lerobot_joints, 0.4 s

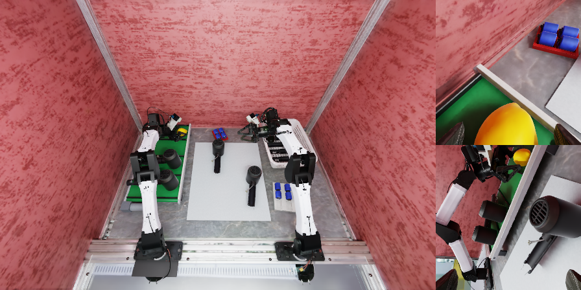R joints 7 145 140 -59 -72 5, 517 -76 188, 2 96 -29, 37 -28 -89, 90. L joints 10 150 134 -33 48 41, 632 282 97, 55 -66 -51, -77 -64 1, 75. Camera -119 57 893, 63 0 -78, 0 -100 1
{"right_j1.pos": 7.2, "right_j2.pos": 145.2, "right_j3.pos": 139.5, "right_j4.pos": -58.9, "right_j5.pos": -71.6, "right_j6.pos": 4.7, "right_grip.pos": 99, "left_j1.pos": 9.8, "left_j2.pos": 150.2, "left_j3.pos": 133.9, "left_j4.pos": -33.4, "left_j5.pos": 48.2, "left_j6.pos": 40.5, "left_grip.pos": 83}

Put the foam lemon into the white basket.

{"right_j1.pos": 7.7, "right_j2.pos": 144.9, "right_j3.pos": 138.9, "right_j4.pos": -58.0, "right_j5.pos": -71.5, "right_j6.pos": 5.4, "right_grip.pos": 100, "left_j1.pos": 9.2, "left_j2.pos": 151.6, "left_j3.pos": 133.8, "left_j4.pos": -30.1, "left_j5.pos": 47.5, "left_j6.pos": 38.6, "left_grip.pos": 83}
